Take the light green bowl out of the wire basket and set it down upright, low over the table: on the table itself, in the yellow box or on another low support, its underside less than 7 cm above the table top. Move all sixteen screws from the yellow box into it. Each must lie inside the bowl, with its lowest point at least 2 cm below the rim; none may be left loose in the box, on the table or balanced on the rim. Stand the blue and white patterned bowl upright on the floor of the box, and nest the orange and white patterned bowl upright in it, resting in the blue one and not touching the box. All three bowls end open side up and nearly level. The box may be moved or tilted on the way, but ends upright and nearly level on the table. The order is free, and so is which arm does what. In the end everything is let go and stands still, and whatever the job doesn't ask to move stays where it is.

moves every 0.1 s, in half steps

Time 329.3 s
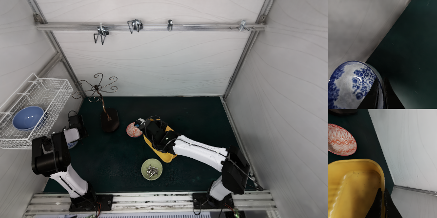C549 R490666366495547588539420545006 L355713373441572537573527563008

R517496548490526570495 L502490494498500499492
R518504547489526569495 L502474494
R518512544489524566495 L521450494497506497492
R516518543487524565495 L539426494498512499492
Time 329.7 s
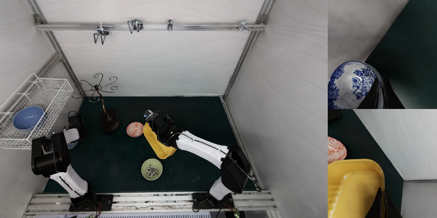C549 R497669373497551586563434541006 L356713371443575535574527562008

R503512531492516553495 L537424500502512501492
R501518533492518553495 L549416513509516505492
R504526535492520556495 L563422519510522506492
R511536540490524562495 L577428518510528506492
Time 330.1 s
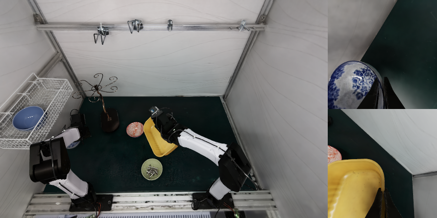C549 R501674377498554584578449535006 L365707371448576539580526555008

R518542544488526563495 L583432513510532506492
R514544543490526565495 L583438507510532506492
R506546539492526569495 L583440507510530506492
R502550538492526569495 L584440508510530506492
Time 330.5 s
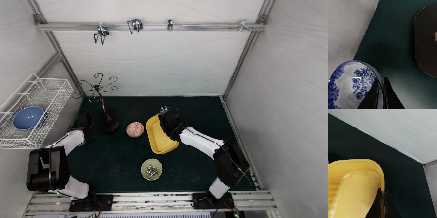C549 R507684382499560580592468524006 L379703371456576548588526540008

R501552540492528569495 L584440508510530506492
R501554540495528569495 L583440507512530505492
R499556538495528569495 L581442506512530505492
R494558535496526564495 L583442504512530505492
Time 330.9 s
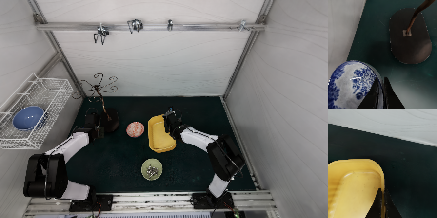C549 R511696386499565576599490510006 L393699372464575555593526525008

R490556533498524561495 L584442506512530505492
R481544529503516549495 L586442507512532505492
R478534523506508539495 L586440507513532503492
R475524521508502531495 L584438508513530503492
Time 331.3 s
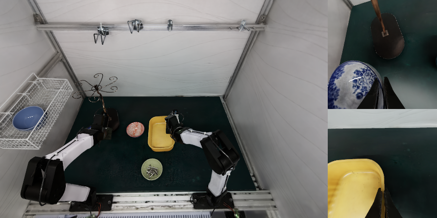C549 R512706388497566575600504501006 L407697371474576560596526509008

R476518516505500525495 L586434510516532503492
R478514513503498521495 L588430514517532501492
R481512510501498517495 L587424518518532500492
R484510507500498516525 L590420521520534498492
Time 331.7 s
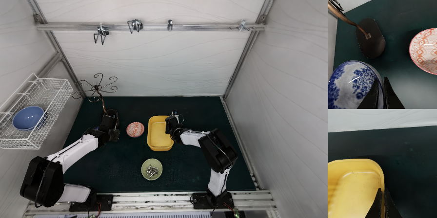C549 R512708390494564577600508501009 L420696370484576563596527491008

R485508506500498516525 L591418522520536498492
R489488501500500513518 L594422522520538498492
R488468495500498513500 L595426520518538497492
R491438489500498513500 L593432520517536496492
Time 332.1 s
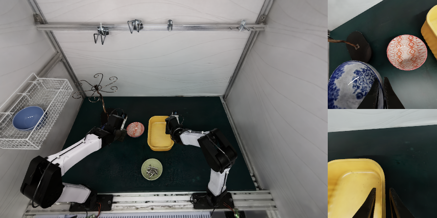C549 R512708389495564576600508500030 L433692370497575566593527473008

R492408485500500513500 L587438521515536497492
R488396487503500515500 L574444521515530497492
R496394483501496514500 L575446519514532496492
R512408473496494507500 L581442521515534494492
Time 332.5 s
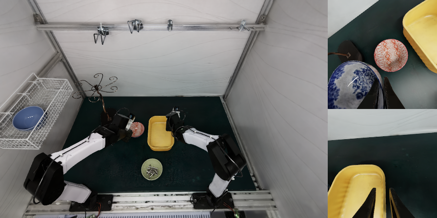C549 R512695387493563578600510501030 L443692370508576564587526459008

R519428471493492505500 L577440523515532494492
R531440466492486501500 L587438524516536493492
R547452463490482499500 L596440523516542493492
R560462457490478497506 L607440522516548493492
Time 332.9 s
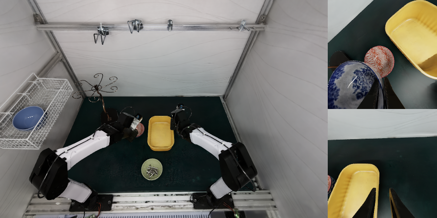C549 R519686383493564576600507504031 L453691371519577561579525444008

R562470451488474495506 L615442521516554493492
R559482445485472493505 L617440523516556490492
R555484447482470493500 L620438522516558490492
R555486444484468494500 L618438521516558487492
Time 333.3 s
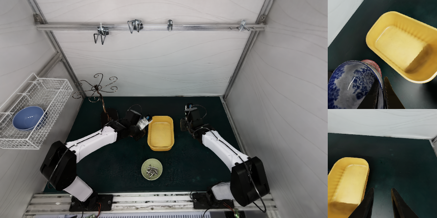C549 R532681377491568573599501511037 L468692372534578553562524425008

R555486444484466494500 L621440518516560487492
R529492454488472498500 L613444512515558489492
R500496469490478502500 L603446508513552490492
R481502479492482506500 L590446505513546490492
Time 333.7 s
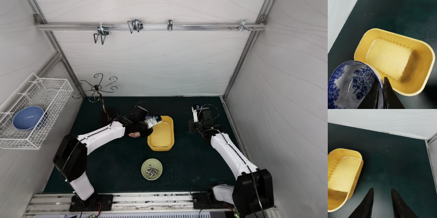C549 R541680372490572569598496518037 L481692374547578542542522412008

R479502485494486508500 L567444504513532490492
R481496489498490509500 L557446504512528489492
R482494493499492510500 L554446504512524489492
R485494496499494510500 L555446507512524489492
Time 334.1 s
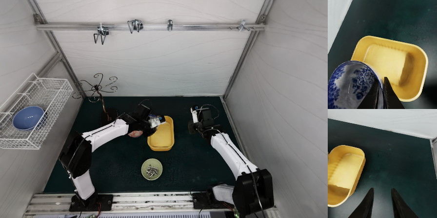C549 R540680371487573567597497522037 L486692374552578536532522408008

R490492497499496507500 L555446507512522489492
R495492496 L551446504512520489492
R498492499 L549446504512520489492
R502492501 L549448504512520489492
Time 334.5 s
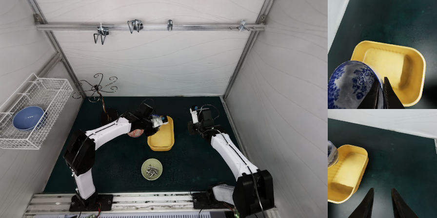C549 R538680370483573566597500525037 L490692374554578532526521406008

R502494504 L549448504512518489492
R502496504 L541448504512516489492
R502496504 L536446504512512489492
R502496504 L531446503512510489492
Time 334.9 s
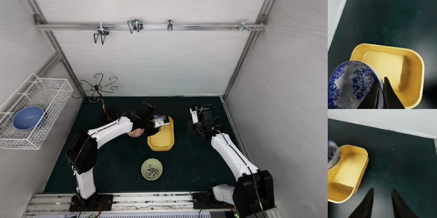C549 R538680370483573566597500525037 L492692374555578529522521405008

R500496503 L530446507513508488492
R500496503 L530446507513508488492
R500496503 L530446507513506488492
R500498503 L526452506512506489492
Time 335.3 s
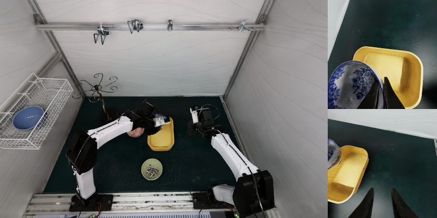C549 R538680370483573566597500525037 L494689374557576530520522405008

L520464504508504491492
L510476503505502494492
L503482505504500495492
L502486504
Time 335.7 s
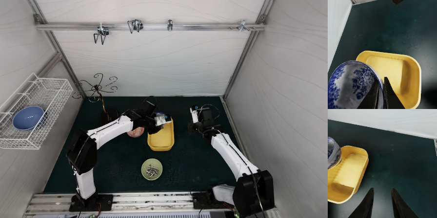C549 R538679370483573566597500524037 L496687374559575530519523405008

L500488503
L500490503
L499490502
L499490502
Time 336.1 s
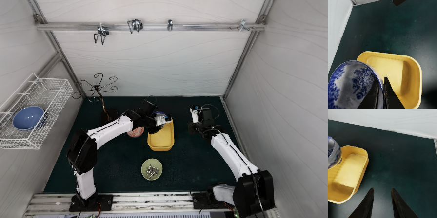C549 R538679370483573566597500524037 L496687374560574531519524405008

L499492502
L499492502
L499492502
L497494500
L497494500
L498496499
hold
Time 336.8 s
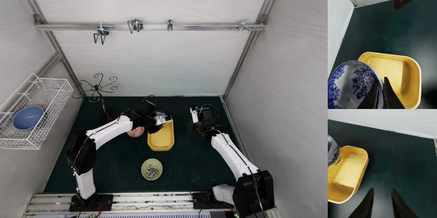C549 R538679370483573566597500524037 L496685374560573531519525405008

hold
L499504502
L500504500
L503518500
L507530501500500503492
L513560503
L516592503500498506492
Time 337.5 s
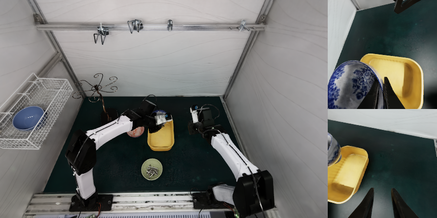C549 R538679370483573566597500524037 L497685375562571533520527406008

L517616499498498509492
L511634499495498512492
L507642504495498512492
L500626503495496509492
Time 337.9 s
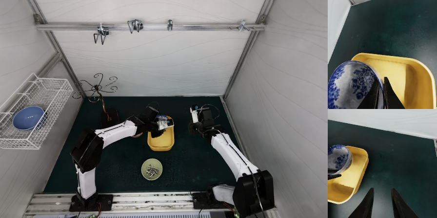C549 R538679371483573566597500524037 L500698375561572533519527406008

L497612503496496507492
L499600502498496506492
L499588502498496506492
L496584499496498507492
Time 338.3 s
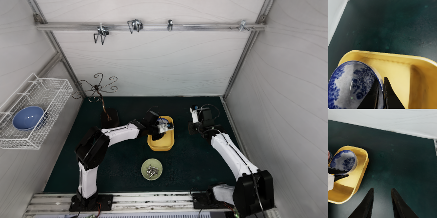C549 R538679371483573566597500524037 L500706376561572534519528406008

L494574495495498509492
L492564494495498509492
L489560491495498509517
L489560488494498510517
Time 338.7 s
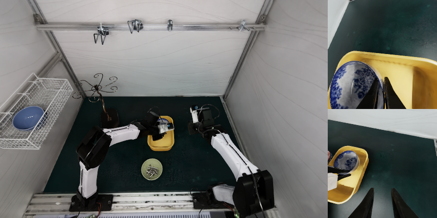C549 R538679371483573566597500524037 L501706377563570535520530407017

L488564487491498511514
L481570482488498514500
L481570482487498515500
L483560483488498514500
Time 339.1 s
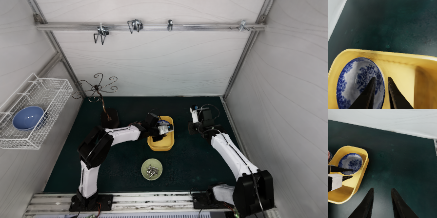C549 R538679371483573566597500524037 L500711377561571535520529406024

L486518486492498509500
L488480487495500503500
L483440486
L480404483
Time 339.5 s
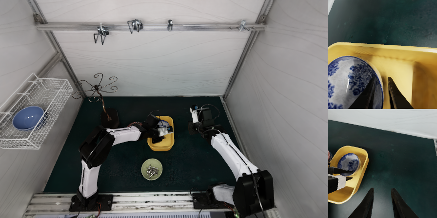C549 R538679371483573566597500524037 L498714374557576532519526405024

L470370486500498500500
L464348490
L441378487504492501508
L419422481502488507508
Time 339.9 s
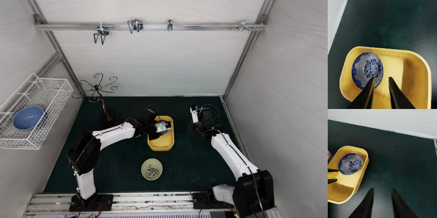C549 R538679371483573566597500524037 L494697372557575534520528406029

L411458485499486510500
L400486482497486513506
L400490482497486513506
L406484484501486511500
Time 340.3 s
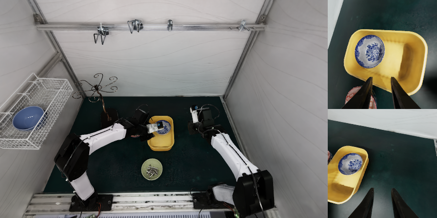C549 R538679371483573566597500524037 L480697369549580536525527407036

L408476485505486509506
L411474485506486508506
L415478486504488508500
L438478493503492505500
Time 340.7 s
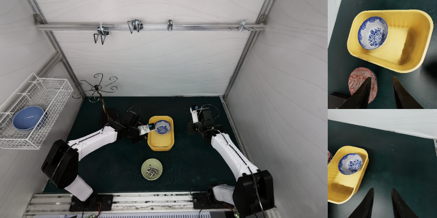C549 R538679371483573566597500524037 L468696367542582540530529409042

L448480493503492505506
L452482491503494505506
L452482488503494505500
L455478491503494503500
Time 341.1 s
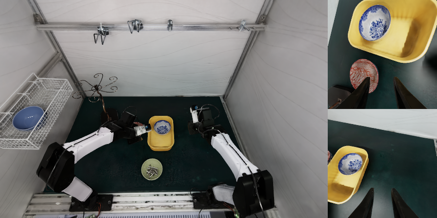C549 R538679371483573566597500524037 L462697366538583541531530410047

L461478493504494501500
L465480494504494501500
L468480494
L471480494503496503500
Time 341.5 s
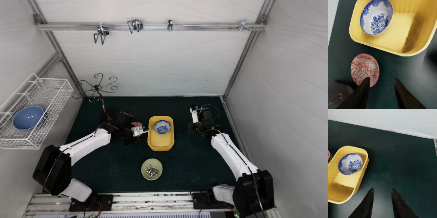C549 R538679371483573566597500524037 L458697365536583542533531411047

L470478495
L475478495
L478480495
L484480494
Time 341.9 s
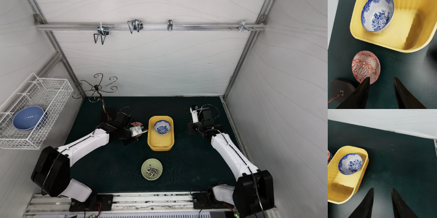C549 R538679371483573566597500524037 L456697365535584542533531411047

L487480497
L487480497
L488480498
L491482498
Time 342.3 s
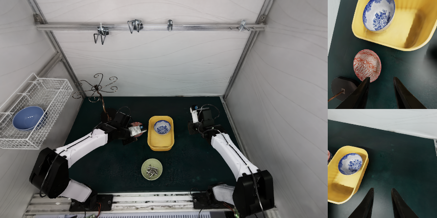C549 R538679371483573566597500524037 L455695365535583543533532411047

L497490497
hold
hold
hold
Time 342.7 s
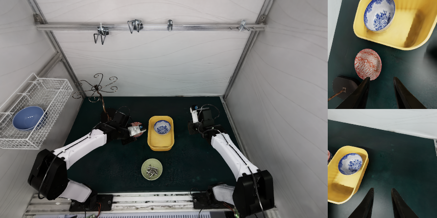C549 R538679371483573566597500524037 L454694364535583544534532412047

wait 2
L501510508
L500520516
L502542525498498499500
L509564533
L513572532
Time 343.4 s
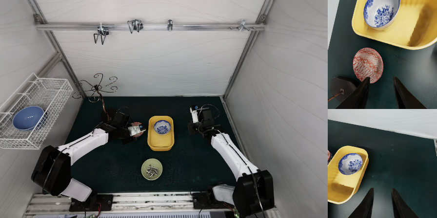C549 R538679371483573566597500524037 L453700367534584543535531412047

L514562530
L515544528505502497500
L515536528507502495500
L513534524504502495500
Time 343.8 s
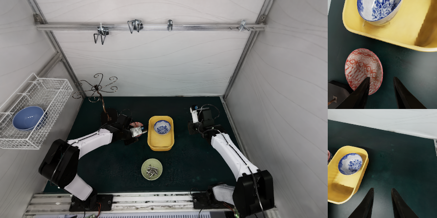C549 R538679371483573566597500524037 L454706370534584543535532412047

L513536522
L510528516501502498495
L509520511501502498495
L508516506501502498489
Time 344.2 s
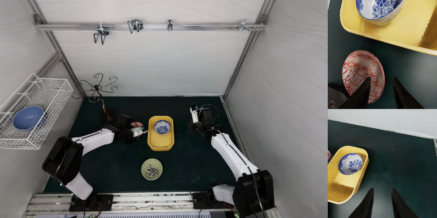C549 R538679371483573566597500524037 L455709372534583544535532412041

L506516505500500497492
L506518502498500499488
L506518502498500499492
L504516501497502500487
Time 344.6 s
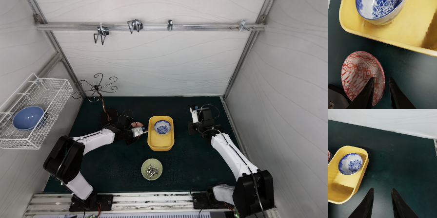C549 R538679371483573566597500524037 L455710372535583544534532412026

L503510500498500499491
L503502500500500500476
L502500501500500500480
L502500501500500500494
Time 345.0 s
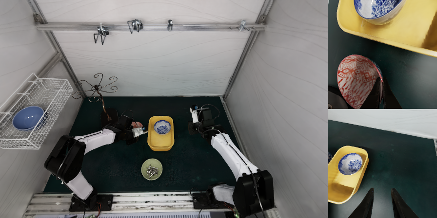C549 R538679371483573566597500524037 L456711373535583544534532412003

hold
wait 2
L500486497
L500470497
L505436497500504500497
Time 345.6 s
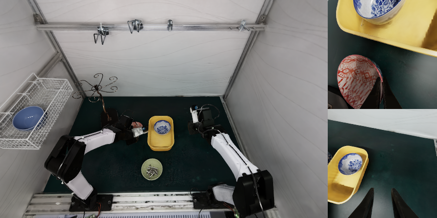C549 R538679371483573566597500524037 L455711372535584543534531411003

L511404496501508498497
L527368496508516496497
L541338498518524491497
L562338497519534490497
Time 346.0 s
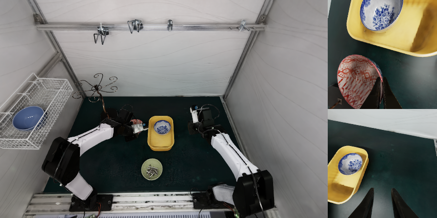C549 R538679371483573566597500524037 L458698372536585539529529409003

L577354492518540491497
L583394491512542495498
L583428494510540498498
L587464500504538501497
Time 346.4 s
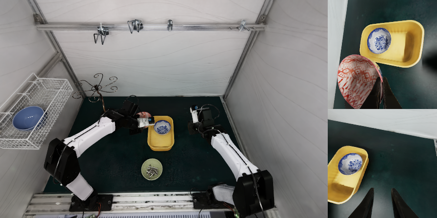C549 R538679371483573566597500524037 L470684371546582535513532406003

L586482504503536503498
L582480509506532502498
L559470508510524498498
L549464510511520496498
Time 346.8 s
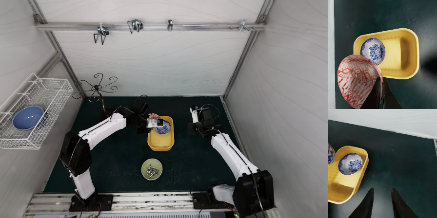C549 R538679371483573566597500524037 L481687371546585525499529404003

L545462509509518495498
L548464514509518495498
L548468509509516495498
L542468506509516495498
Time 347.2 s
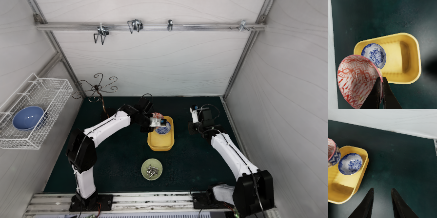C549 R538679371483573566597500524037 L486687373547585523493529405003

L537468505509514495498
L535464508511512493498
L535464508509512492498
L536466507509512492498
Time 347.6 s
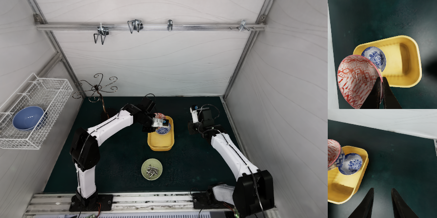C549 R538679371483573566597500524037 L489688373547586521489529405003

L533464507509512492498
L526466506509510492498
L520464504509508492498
L517464504509506492498
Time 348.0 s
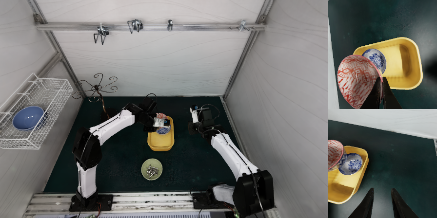C549 R538679371483573566597500524037 L490688373547586519487529405003

L519462505509506492498
L519462505509506492498
L516466506509504492498
L512478502507504495498
